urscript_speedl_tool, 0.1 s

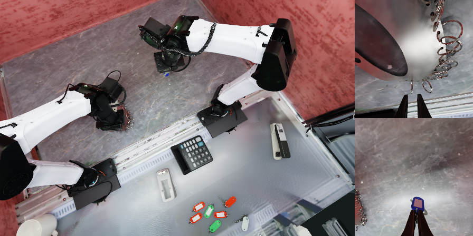R -57 574 394, -22 94 26, 94 13 31, 3. L -262 669 168, 1 99 -16, 99 1 16, 11. Camera 714, -2 95 30, 100 2 0

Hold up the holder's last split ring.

speedl(in_tool([-0.003, 0.003, 0.000, 0.00, 0.00, 0.00]), a=5) # right
rq_move(255) # right
speedl(in_tool([-0.002, 0.001, 0.023, 0.00, 0.00, 0.00]), a=5) # left
rq_move(230) # left
